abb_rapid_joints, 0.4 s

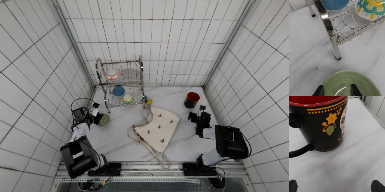R joints -10 90 23 41 1 4, 380 -373 62, 87 -18 -45, -21 -98 -3, 92. L joints 30 77 41 -10 36 39, 342 386 116, 77 -24 -59, -36 -93 -10, 33. Camera -124 56 882, 65 -1 -76, 0 -100 1
T_ROB_R: MoveAbsJ [-9.6,90.4,22.7,41.0,1.5,3.5], vmax, fine, tool0;
T_ROB_R: g_MoveTo 92.4;
T_ROB_L: MoveAbsJ [29.9,77.2,40.8,-10.5,36.0,39.4], vmax, fine, tool0;
T_ROB_L: g_MoveTo 32.7;

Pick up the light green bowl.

T_ROB_L: MoveAbsJ [37.6,92.7,63.5,-63.5,40.5,95.0], vmax, fine, tool0;
T_ROB_L: g_MoveTo 32.2;
